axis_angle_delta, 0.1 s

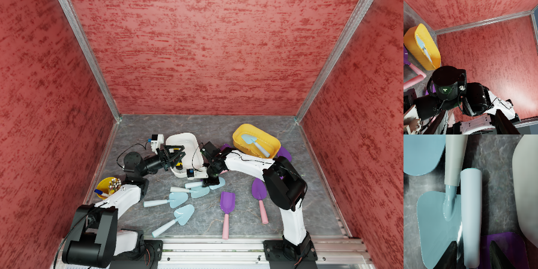R 279 39 32, -5 39 -92, 99 16 1, 33. L 303 130 254, 44 -89 8, -19 -1 98, 51. Camera -125 62 887, 63 -1 -78, 0 -100 2

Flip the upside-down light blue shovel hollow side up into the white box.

right position: -0.3 0.2 -0.8; rotation: 0.02 0.97 -0.22 1.9; gripper: 3.3
left position: 0.0 0.0 0.0; gripper: 5.2
